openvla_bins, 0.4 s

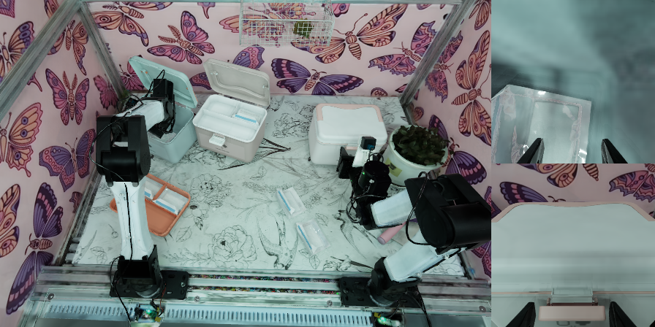R 329 -39 895, 5 -71 70, 100 4 -3, 62. L -316 -138 1046, -38 8 92, 44 -86 25, 46. Camera 842, -1 -56 -83

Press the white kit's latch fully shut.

128 129 128 127 129 129 163 128 128 128 128 128 128 123
